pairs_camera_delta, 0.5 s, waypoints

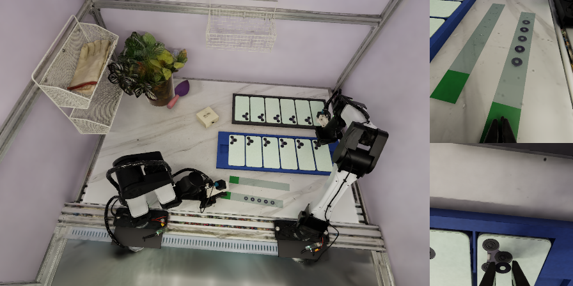R 476 -2 1026, -3 50 87, 100 -4 6, 14. L 34 208 924, 85 17 49, 11 87 -48, 2. Camera 919, 2 -49 -87

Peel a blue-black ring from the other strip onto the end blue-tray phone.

R: position x=-1 y=+7 z=+13 rotation rx=+0.0 ry=+0.0 rz=+0.0 grip=-7 | L: position x=-3 y=+3 z=+4 rotation rx=-0.8 ry=-1.4 rz=+0.7 grip=+1
